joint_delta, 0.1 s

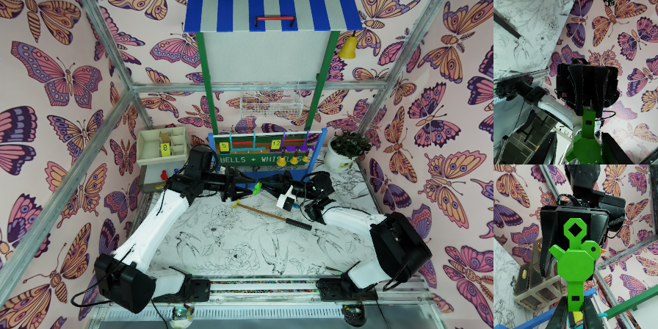R joints 31 88 44 62 -54 -51, 272 12 325, 8 98 19, 41 -21 89, 11. L joints -22 76 73 -36 58 -82, 252 51 335, 6 -94 -32, 47 -26 84, 38. Camera -115 62 903, 63 0 -78, -1 -100 -1

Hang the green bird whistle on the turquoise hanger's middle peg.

R500500500500501500494 L566508557309525672499
